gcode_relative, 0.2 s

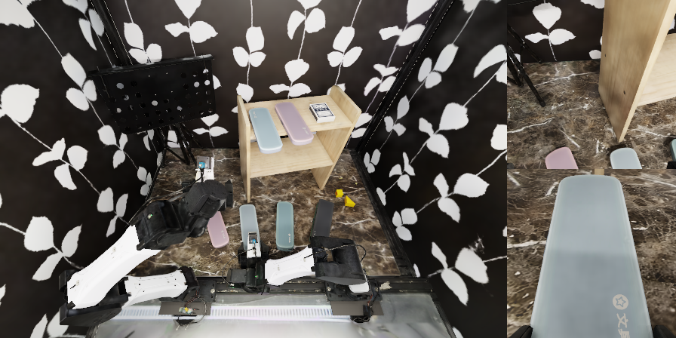R 159 71 40, 88 10 -47, 10 -99 -2, 74. L 215 188 389, 90 -7 -44, -7 -100 1, 88. Camera -138 79 887, 64 -2 -77, -1 -100 1

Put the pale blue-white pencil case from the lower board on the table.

T1 G91 G1 X-0.2 Y-0.1 Z-0.5 A0.0 B0.0 C0.2 S33.7
T2 G91 G1 X0.0 Y0.0 Z0.0 A0.0 B0.0 C0.0 S88.4
